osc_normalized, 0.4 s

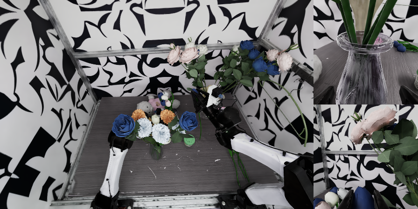R 396 -118 375, 84 46 28, 48 -87 -3, 24. L 460 -11 79, 24 -97 -4, -97 -24 6, 85. Camera -75 68 824, 67 0 -74, -4 -100 -3

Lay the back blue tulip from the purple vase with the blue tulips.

[-0.073, -0.196, -0.297, -0.107, 0.274, -0.124, 0.57, -0.084, 0.349, 0.012, 0.024, 0.024, 0.093, -0.83]
